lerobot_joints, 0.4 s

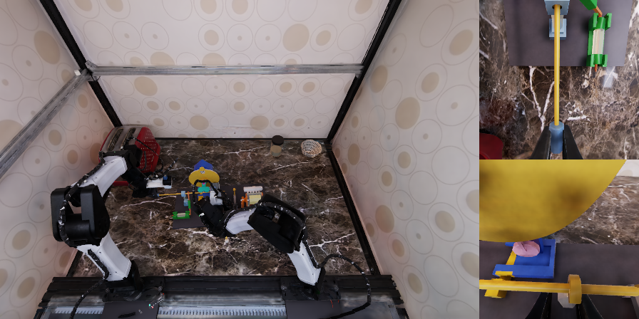R joints 59 119 61 14 46 34, 338 37 52, 87 7 -49, 9 -100 1, 22. L joints 4 103 77 -65 14 91, 327 290 108, 2 -25 -97, -100 -7 0, 12. Camera -127 -56 885, 64 -1 -77, -1 -100 0
{"right_j1.pos": 59.4, "right_j2.pos": 119.1, "right_j3.pos": 61.1, "right_j4.pos": 14.3, "right_j5.pos": 45.7, "right_j6.pos": 33.6, "right_grip.pos": 23, "left_j1.pos": 3.7, "left_j2.pos": 102.8, "left_j3.pos": 77.4, "left_j4.pos": -64.9, "left_j5.pos": 14.0, "left_j6.pos": 91.2, "left_grip.pos": 13}

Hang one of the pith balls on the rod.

{"right_j1.pos": 60.9, "right_j2.pos": 115.8, "right_j3.pos": 59.6, "right_j4.pos": 13.2, "right_j5.pos": 48.6, "right_j6.pos": 35.1, "right_grip.pos": 23, "left_j1.pos": 3.7, "left_j2.pos": 102.8, "left_j3.pos": 77.4, "left_j4.pos": -64.9, "left_j5.pos": 14.0, "left_j6.pos": 91.2, "left_grip.pos": 0}
